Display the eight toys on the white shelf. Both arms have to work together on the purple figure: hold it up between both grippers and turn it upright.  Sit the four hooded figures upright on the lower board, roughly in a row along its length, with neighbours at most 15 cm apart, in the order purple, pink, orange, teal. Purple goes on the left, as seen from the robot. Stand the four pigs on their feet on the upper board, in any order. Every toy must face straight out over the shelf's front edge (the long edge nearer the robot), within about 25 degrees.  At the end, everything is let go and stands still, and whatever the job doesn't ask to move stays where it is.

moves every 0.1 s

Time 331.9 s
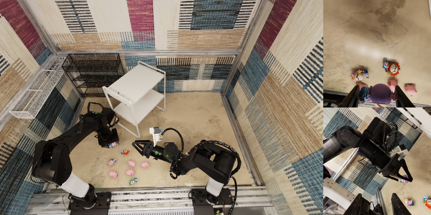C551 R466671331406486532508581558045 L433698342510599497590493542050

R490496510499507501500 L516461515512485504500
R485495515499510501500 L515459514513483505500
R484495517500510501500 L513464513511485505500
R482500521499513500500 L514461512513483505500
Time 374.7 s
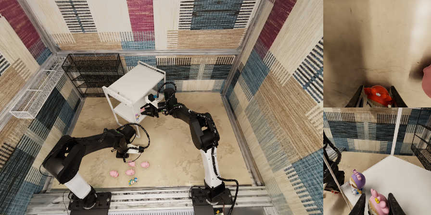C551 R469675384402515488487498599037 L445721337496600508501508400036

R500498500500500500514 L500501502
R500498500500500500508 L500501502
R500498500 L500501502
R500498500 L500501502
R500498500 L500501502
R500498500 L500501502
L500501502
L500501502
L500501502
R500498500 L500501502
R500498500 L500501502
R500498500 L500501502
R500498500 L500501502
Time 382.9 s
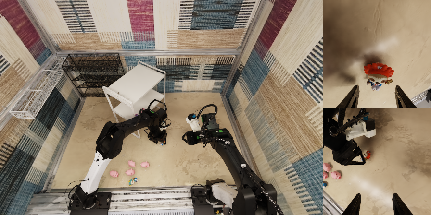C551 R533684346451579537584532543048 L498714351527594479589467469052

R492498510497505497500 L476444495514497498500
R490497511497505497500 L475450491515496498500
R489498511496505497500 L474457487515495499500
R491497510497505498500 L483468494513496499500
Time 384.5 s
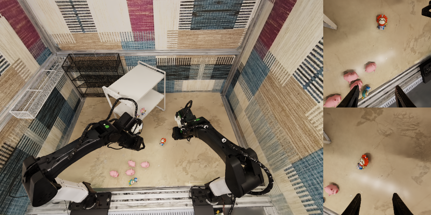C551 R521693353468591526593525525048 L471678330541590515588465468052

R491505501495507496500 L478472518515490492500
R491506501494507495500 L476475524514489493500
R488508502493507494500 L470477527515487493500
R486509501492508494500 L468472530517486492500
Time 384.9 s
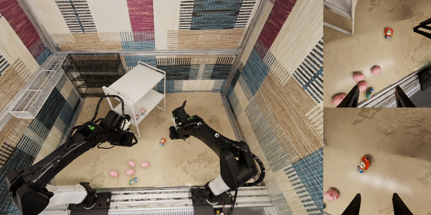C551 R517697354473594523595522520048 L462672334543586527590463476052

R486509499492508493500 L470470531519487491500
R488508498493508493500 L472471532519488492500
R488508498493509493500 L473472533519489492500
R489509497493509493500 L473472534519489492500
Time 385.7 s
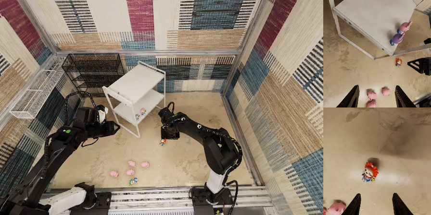C551 R507704355485598515599514506048 L440663348538573557590457494052

R492509495493508492500 L472464527523492494500
R495510494494507493500 L475465525523493496500
R498509493495506493500 L477466522522494496500
R499507493495505494500 L482467520520496497500
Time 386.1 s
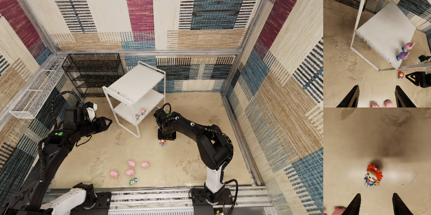C551 R505707355490599512599510500048 L430659354534564569589454499052

R499506495496504495500 L485469517519497498500
R498505495497504495500 L488471514517498499500
R499505495497503495500 L490473512517499499500
R498504495497502495500 L491473511516499500500
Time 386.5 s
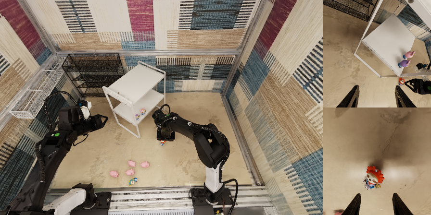C551 R504710354492599510600508497048 L426656356531559574588453500052

R499504496497502496500 L492474510515500500500
R500503496497502496500 L493474510515500500500
R500504495497502496500 L493474509515499500500
R499504495497502496500 L493474509515499501500
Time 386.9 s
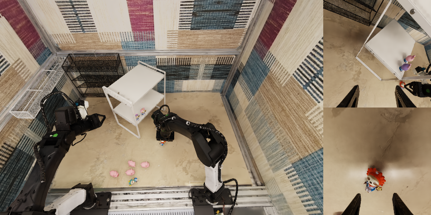C551 R503711354493599509600507496048 L423655357530557577588453500052

R499502495498502496500 L495475508514500501500
R500500495498501496500 L497477508513500501500
R500499496498501497500 L499478507512501501500
R501499496498501497500 L500479506512501501500
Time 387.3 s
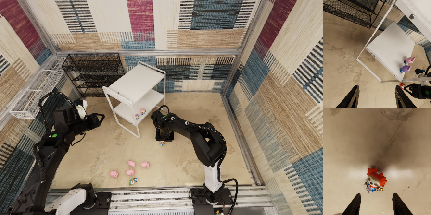C551 R503712354494599509600507495048 L422654357530556578588453500052

R501499496498501497500 L500479506512501501500
R502500496498500497500 L500479506512501501500
R502500496498500497500 L500480506511501501500
R503500497 L500485506508501501500
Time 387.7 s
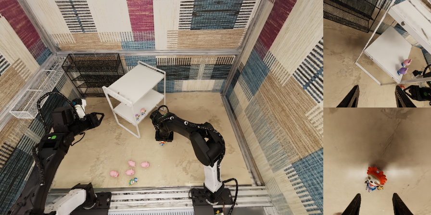C551 R503711354496600508600505495048 L422651358530550581588453496052

R502500498 L499490505505500500500
L500496503
L500498502
hold
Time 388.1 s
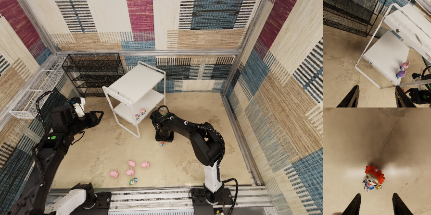C551 R503711353497600507600504495048 L422649359530547583588454494052

hold
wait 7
R498502503502500504500
R497505505503500507500
R497508507505499512500
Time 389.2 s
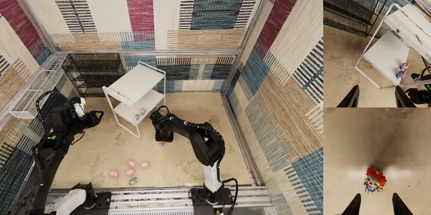C551 R503713353495600508600505495048 L422649359530547583588453495052

R496508509506498515500
R494503512509498518500
R491498517511498520500
R489496516511497518500
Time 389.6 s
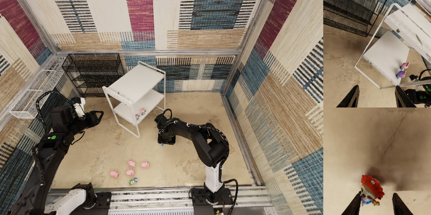C551 R504719354484598511599516496048 L422649359530547583588453495052

R489496515510497515500
R490497513508497512500
R492495510507497510500
R494496509506498508500
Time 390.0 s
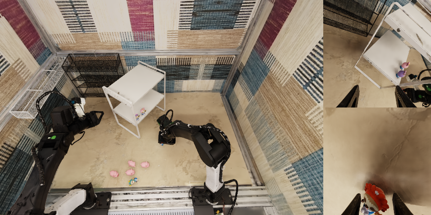C551 R502721356477596515597524498048 L422649359530548583588453495052

R495497507505499507500
R496499506504499506500
R498499504503499505500
R499500503502499504500
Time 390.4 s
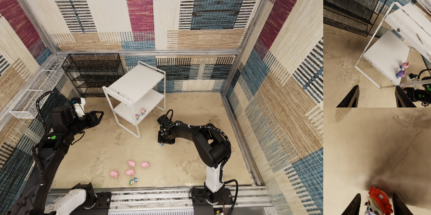C551 R501720357474595518596526499048 L422649359530548583588453495052

R500500502501499503494
R501500501501499503494
R501500501501499503488
R501500501501499503488
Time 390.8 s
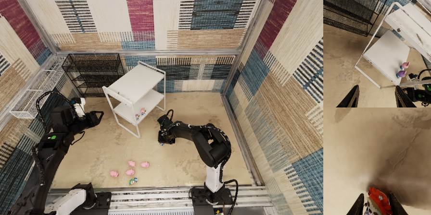C551 R502721357473595518596527499036 L422649359530548583588453495052

R500499501501499502488
R499498500501499502488
R498498500501499501488
R499498500500500501488
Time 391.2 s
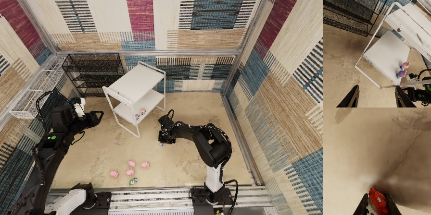C551 R502721358472594518596529500027 L422649359530548583588453495052

R499498500500500501494
R500498500500500500494
R500498500500500500494
R500498500500500500504
R500498500
R500498500
R500498500
R500498500
R500498500
hold
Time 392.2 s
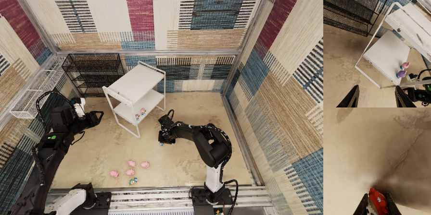C551 R501721357471594518596529500027 L422649359530548583588453495052

hold
hold
hold
hold
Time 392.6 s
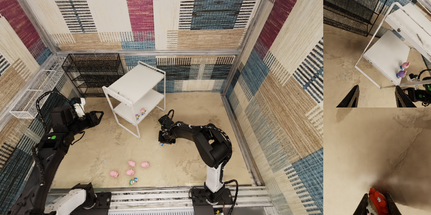C551 R501721357471594518596529500027 L422649359530548583588453495052

hold
R499488503501499500500
R498476504501498501500
R495465510504492504500
R491458517507486506500
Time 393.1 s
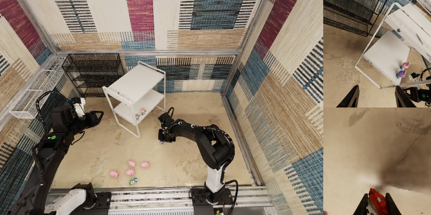C551 R501714359469593519595530504027 L422649359530548583588453495052

R491463520508481507500
R490470520509478507500
R490476518509476508500
R490478518510475508500
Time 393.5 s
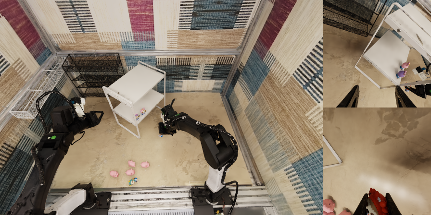C551 R499704366459589521590536525027 L422649359530548583588453495052

R489478519511475508500
R488478521512474509500
R488480520512474509500
R489483520512474508500
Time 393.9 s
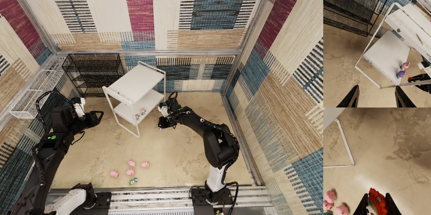C551 R498695373447582522579538549027 L422649359530548583588453495052

R490486518511475508500
R491486516511475508500
R491484516511475509500
R492483515511474510500
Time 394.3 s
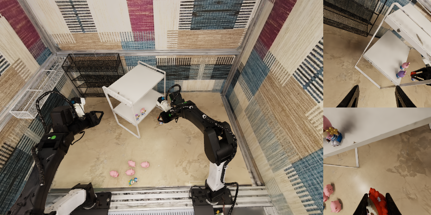C551 R497687379437575520563535569027 L422649359530548583588453495052

R491483514511474511500
R491485512510474511500
R490488509510475512500
R489490508510475513500
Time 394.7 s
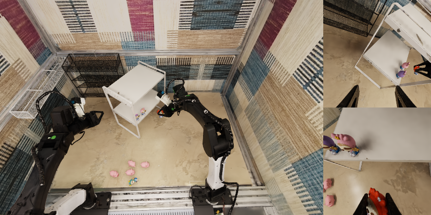C551 R496680385427566515543529585027 L422649359530548583588453495052

R489493505510476513500
R489494505510476513500
R490497503511476513500
R491498502511476514500
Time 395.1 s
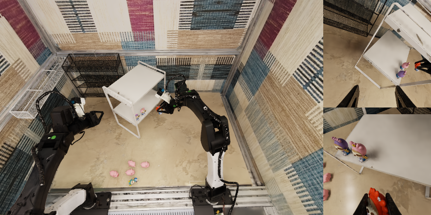C551 R494676388418557507522519596027 L422649359530548583588453495052

R492501500511477514500
R494502499511477514500
R495502497511478515500
R496501496511479516500
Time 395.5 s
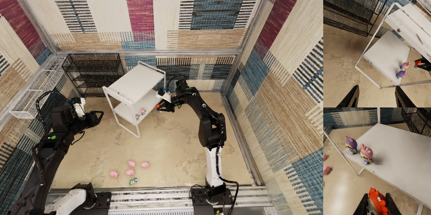C551 R493674389412548498500505600027 L422649359530548583588453495052

R496501495511480516500
R496501496512481517500
R494501497511484517500
R493501497509486517500
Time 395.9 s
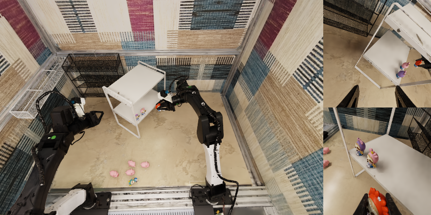C551 R492672390408538490484487598027 L422649359530548583588453495052

R491502498504489513500
R489502500501492511500
R489504500498494508500
R489506499496496507500
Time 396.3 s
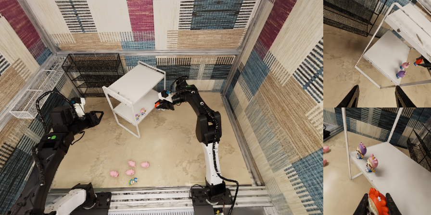C551 R491670391406532487479478595027 L422649359530548583588453495052

R488507500496496507500
R488508500495497506500
R490509499494497505500
R492511499493497504500
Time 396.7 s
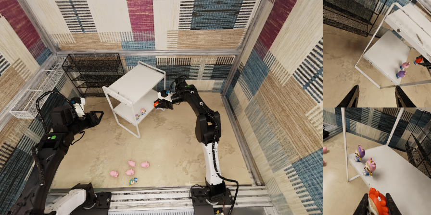C551 R490669391406530487479475594027 L422649359530548583588453495052

R494512498493498503500
R494512498493498503500
R494512498493498503500
R495512498493498503500
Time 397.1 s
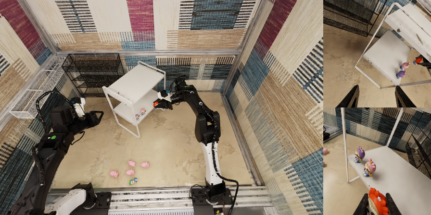C551 R489670391405528485478476595027 L422649359530548583588453495052

R496511498494498502500
R499506499497499501500
R500499499
R501496499
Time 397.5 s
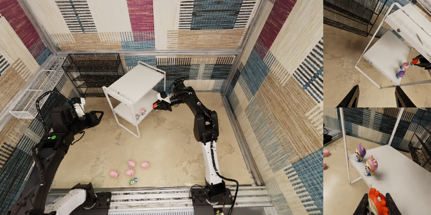C551 R488673391405526483477480595027 L422649359530548583588453495052

R501496499
R501497499
R501497499
R501497499
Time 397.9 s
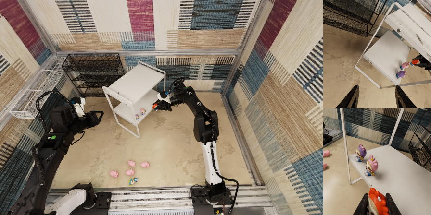C551 R488673391405526483477481595027 L422649359530548583588453495052

R501497500
R500497500
R500497500
R500497500
R495494502
R489492503
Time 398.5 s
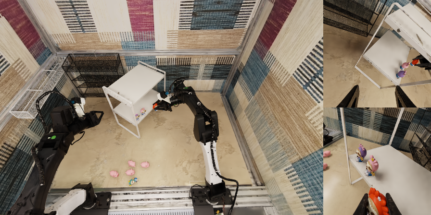C551 R488673391405526483477481596027 L422649359530548583588453495052

R483492504501500501500
R480493506
R485496506
R487498508
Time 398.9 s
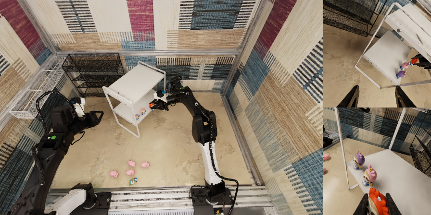C551 R483671390405525481476481595027 L422649359530548583588453495052

R489500509
R488502509
R489504508
R489506509
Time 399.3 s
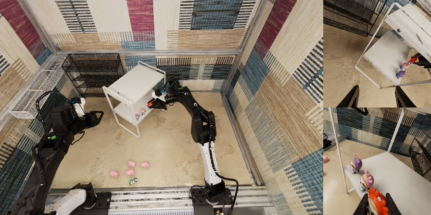C551 R480669391405524481476481595027 L422649359530548583588453495052

R490508509
R489509510
R490512510
R492513510
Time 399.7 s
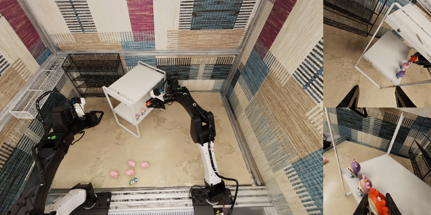C551 R478668391405523481476480595027 L422649359530548583588453495052

R495513510
R496513510
R497513510
R497513510
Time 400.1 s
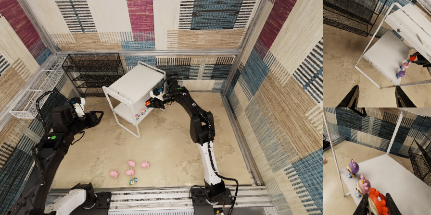C551 R477669392405523481477480595027 L422649359530548583588453495052

R498512508
R498508505
R499503502
hold
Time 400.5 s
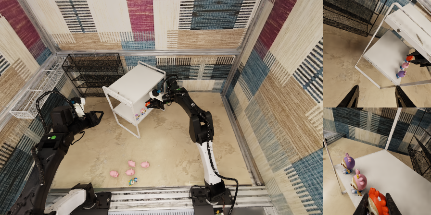C551 R477672393405525483478480595027 L422649359530548583588453495052

hold
R500498499
R500498499
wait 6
R500502499
R500505499
R501505499
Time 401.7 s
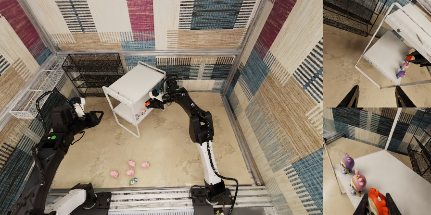C551 R476672394405525483478479595027 L422649359530548583588453495052

R501507499
R501510499
R501511499
R501511499
